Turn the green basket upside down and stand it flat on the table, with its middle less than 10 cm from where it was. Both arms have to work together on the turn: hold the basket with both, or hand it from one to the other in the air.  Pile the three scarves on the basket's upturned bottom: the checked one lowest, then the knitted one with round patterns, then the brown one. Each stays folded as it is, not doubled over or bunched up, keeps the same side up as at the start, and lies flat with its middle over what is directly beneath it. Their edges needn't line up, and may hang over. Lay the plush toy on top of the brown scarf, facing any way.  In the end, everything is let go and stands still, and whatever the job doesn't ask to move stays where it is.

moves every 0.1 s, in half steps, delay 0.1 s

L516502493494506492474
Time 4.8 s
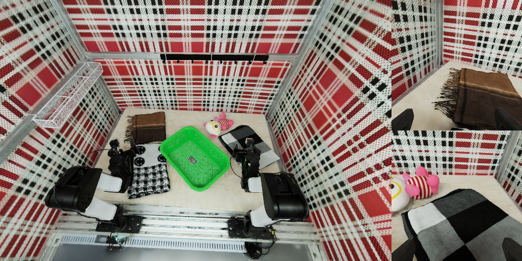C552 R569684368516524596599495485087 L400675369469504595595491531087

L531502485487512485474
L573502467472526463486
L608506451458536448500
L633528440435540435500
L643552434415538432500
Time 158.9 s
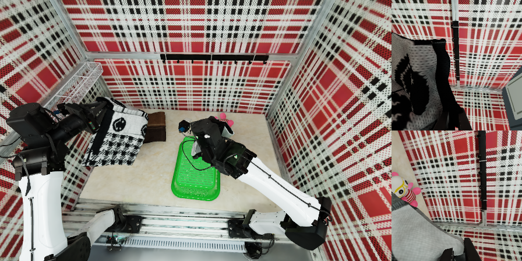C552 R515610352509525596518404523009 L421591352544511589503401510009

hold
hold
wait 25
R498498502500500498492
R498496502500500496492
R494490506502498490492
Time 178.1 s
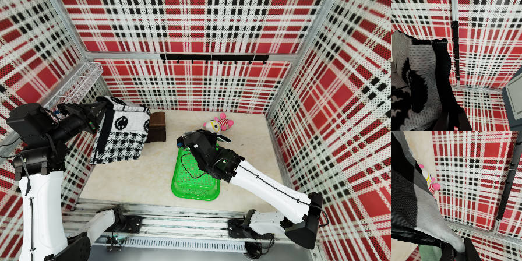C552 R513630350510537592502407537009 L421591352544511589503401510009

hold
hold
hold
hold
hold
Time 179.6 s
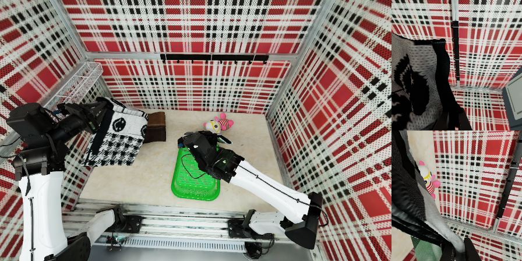C552 R513630350510537592502407537009 L421591352544511589503401510009

hold
hold
hold
hold
hold
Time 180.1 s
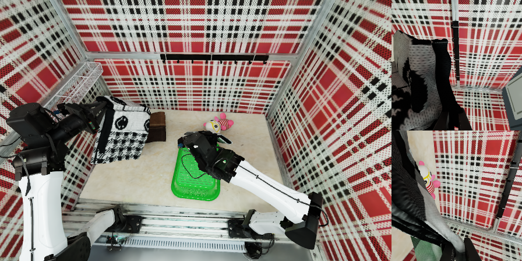C552 R513630350510537592502407537009 L421591352544511589503401510009

hold
hold
hold
hold
hold
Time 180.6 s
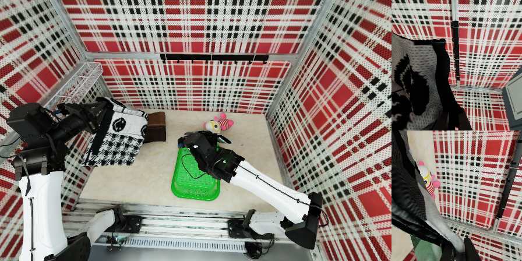C552 R513630350510537592502407537009 L421591352544511589503401510009

hold
hold
hold
hold
hold
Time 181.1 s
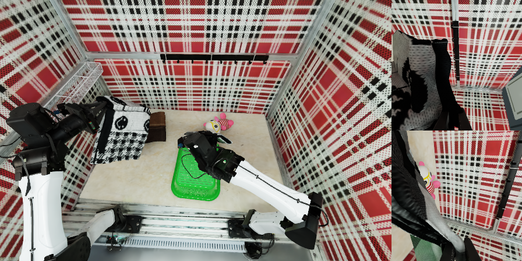C552 R513630350510537592502407537009 L421591352544511589503401510009

hold
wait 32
R498512492498500500492
R495524484496502500492
R490554464488504501492
R486580447482504501492
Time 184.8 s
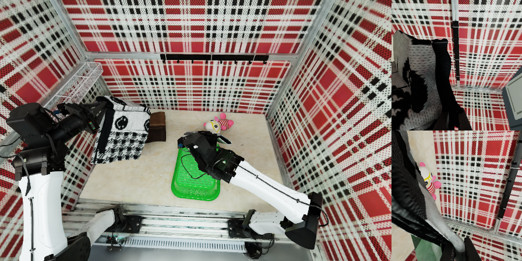C552 R512632349509538592504408538009 L421591352544511589503401510009

R485602433478506499492
R489614428474508497492
R491622428474510497492
R493626428474512495492
R495628428474510493492
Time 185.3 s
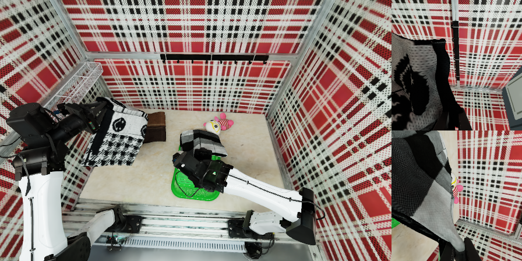C552 R506649335507551586508414550009 L421591352544511589503401510009

R497628428472508493492
R499626430472506491492
R499624430472506491492
R499612434474506491492
R503600438476504491492
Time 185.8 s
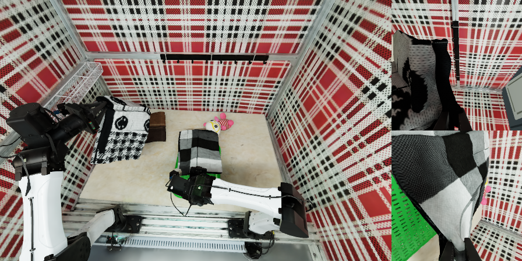C552 R502670323507563578511422562009 L421591352544511589503401510009

R508582446479504489492
R512570451481504489492
R514558459485504487492
R518550465485502485492
R523540475489502482492
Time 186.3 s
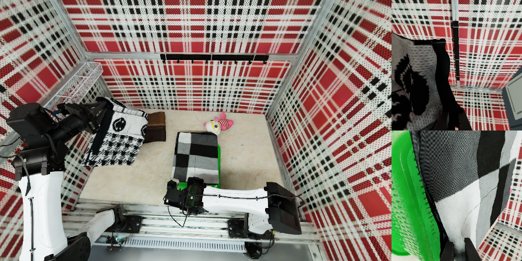C552 R499679316505569572515428568009 L421591352544511589503401510009

R525532483491500482492
R527530485493500480492
R527528487493500478492
R527526487495500478492
R528526489495500478492
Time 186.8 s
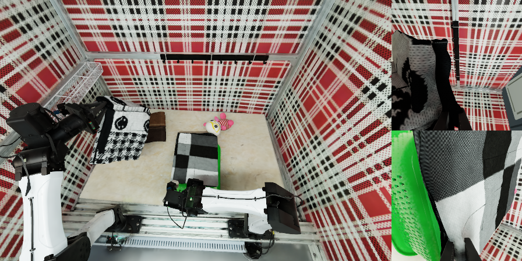C552 R499680315505570571515429569009 L421591352544511589503401510009

R528522489495500480492
R526514493495500484492
R520508495498500490492
R512504497498500494492
R506502500
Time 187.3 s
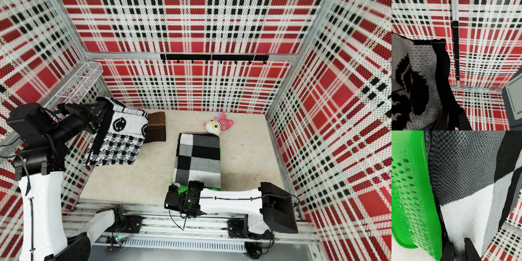C552 R501683314510571570510430570009 L421591352544511589503401510009

hold
hold
hold
hold
hold
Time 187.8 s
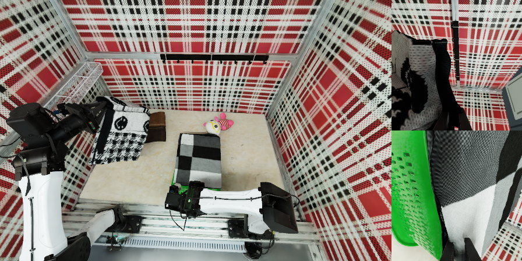C552 R502683314511571569509430571009 L421591352544511589503401510009

hold
hold
hold
hold
hold
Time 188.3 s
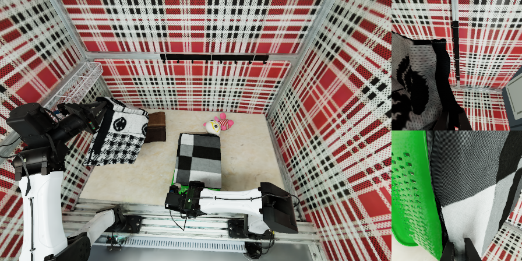C552 R502683314511571569509430571009 L421591352544511589503401510009

hold
hold
hold
hold
hold
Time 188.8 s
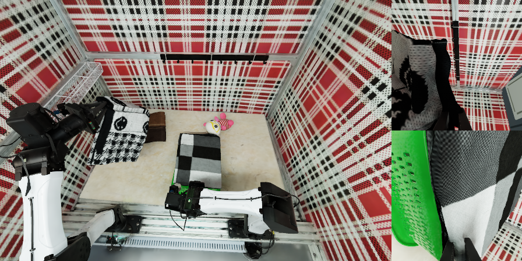C552 R502683314511571569509430571009 L421591352544511589503401510009

hold
hold
hold
hold
hold
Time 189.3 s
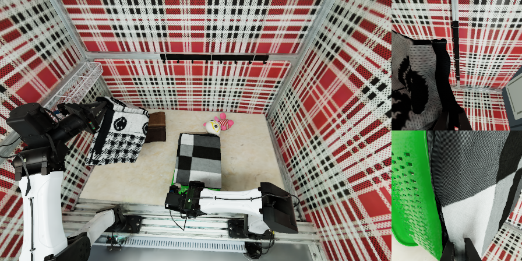C552 R502683314511571569509430571009 L421591352544511589503401510009

hold
hold
hold
hold
hold
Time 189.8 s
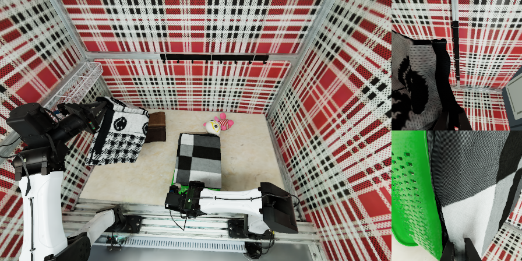C552 R502683314511571569509430571009 L421591352544511589503401510009

hold
hold
hold
hold
hold
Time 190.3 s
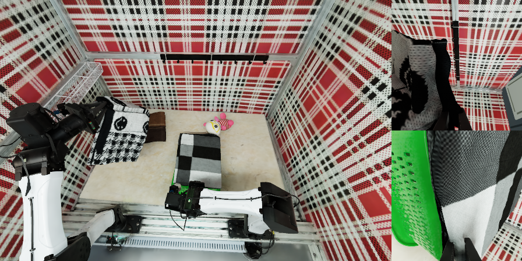C552 R502683314511571569509430571009 L421591352544511589503401510009

hold
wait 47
R500500500500500500522
R500498500500500500522
R500498500500500500517 L502500500
R500496500 L504500500
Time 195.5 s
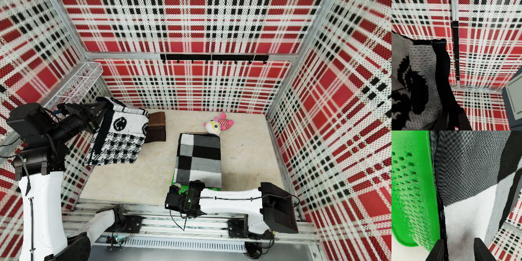C552 R502683314511571569509430571029 L421591352544511589503401510009

R498482496 L512500497
R498470494 L522500497
R499444484 L542500492
R501424476 L554500490
R535420468 L571502485502494498492
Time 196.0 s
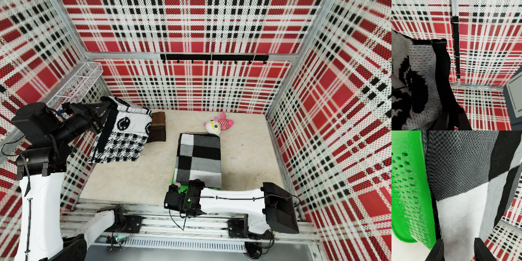C552 R501677312510571569509430571029 L428591352547511587505401510009

R569428471 L577504485502490498492
R615448483498516504500 L592506488502488496492
R640466494494530510500 L596500494504482496492
R649490509487558527500 L608496495506478496492
R643500522482580543500 L618494501506474494492
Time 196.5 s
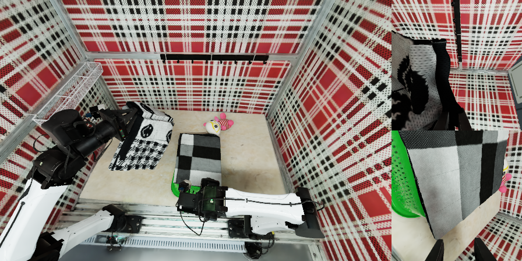C552 R516665310508573568521432570029 L452592344556511582507401509009

R629506528481596559500 L624494507506470494492
R615512527481602567500 L626490508508468492492
R605516529485604575500 L626474502509468488492
R592518534489602579500 L626458496513472483492
R580518543498600582500 L628452490513476479492
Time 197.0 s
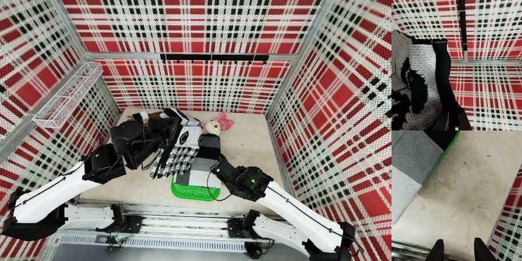C552 R547663317519583552583458536029 L487598340554513583512401508009

R570514553504596584500 L630456488511480479492
R563514565512594588500 L632466486507482484492
R561514577520592587500 L633474484507486488492
R560514589530590587500 L623480483506488490492
R560512597536592587500 L613486483506490494492
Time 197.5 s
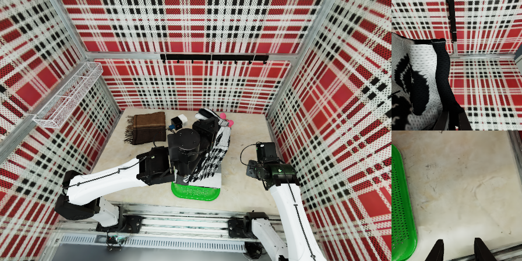C552 R571666326512589545589510456029 L522594335550504586504400502009

R565510609544594584500 L593488486504492496492
R571506617552598582500 L581492486504492500492
R578502627559600577500 L562498489502494504492
R586502632563602575500 L552506490502494508492
R577496623561590563500 L536524490499496512492
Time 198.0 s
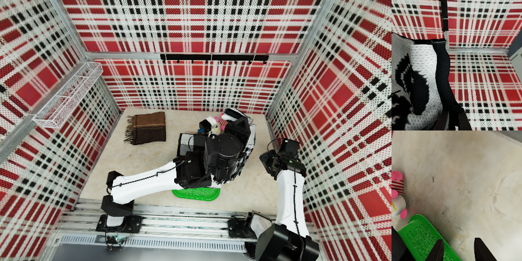C552 R587672342506580559530555422029 L541590333549498587496400500009

R571490609556578554500 L528538493497496516492
R548480580546552534500 L520564491491498520492
R533476557533532521500 L516580489487498521492
R518480535523516511500 L504590496481502521492
R511488524514508505500 L494596500479506521492
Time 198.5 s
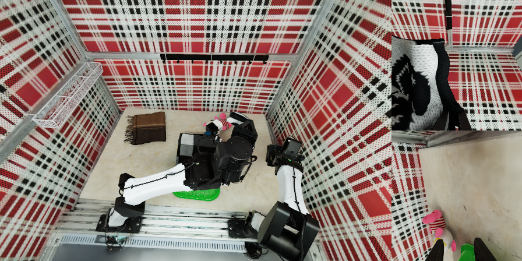C552 R595672354512568572490573433029 L545597332548504588501400504009

R509496518510504504500 L463578516477514521492
R507500514506502502500 L429542529477522515492
R507502514 L400518548476526509492
R504504510 L388512557474530507492
R502504506 L394536551475536513492
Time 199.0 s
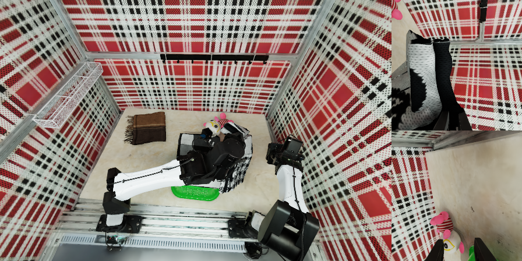C552 R595671356513566574488575435029 L538615338555524580518403516009

L410566540473542519492
L421596533471548525492
L427606529471550529492
L427606525473552529492
L425602521473554529492
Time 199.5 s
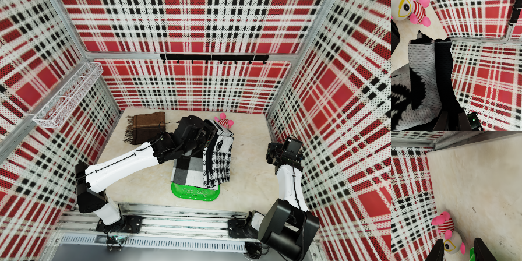C552 R596671357513565575488576436029 L517631354566545560534411529009

L421596520477554529492
L419596518479552529492
L417604518481550531492
L417616520481548533492
L419632524482548537492
